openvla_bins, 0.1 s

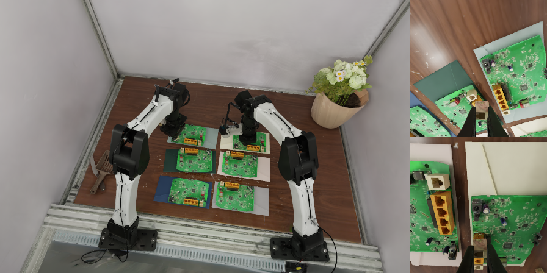R 173 23 1059, -1 55 84, 11 -83 54, 15. L -121 -7 1032, 1 52 85, 52 -73 44, 15. Camera 959, 2 -54 -84

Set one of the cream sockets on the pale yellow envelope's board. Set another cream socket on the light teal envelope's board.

128 128 128 128 128 128 33 130 126 132 128 122 119 32
